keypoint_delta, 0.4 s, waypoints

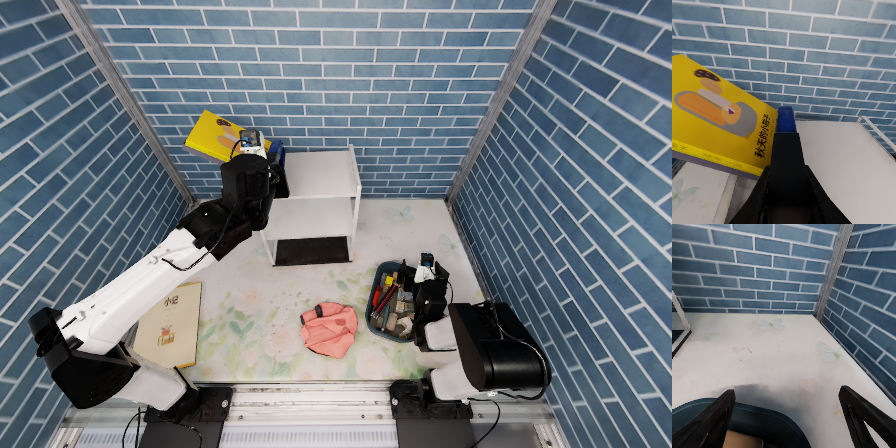R 274 688 408, 19 19 96, 98 -13 -17, 93. L -154 371 485, -2 18 98, 100 -7 3, 28. Camera 802, 1 77 64, 100 -1 0

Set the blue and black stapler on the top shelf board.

R500500500500499500500499500 L493504500460503500515499500
